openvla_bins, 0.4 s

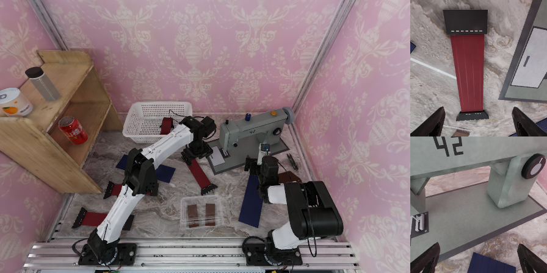R 249 102 917, 5 -43 90, 100 4 -3, 95. L -32 109 913, 5 60 80, 87 -42 27, 81. Camera 867, 0 -63 -77

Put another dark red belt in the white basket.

128 128 128 128 128 128 255 128 128 128 127 127 128 220
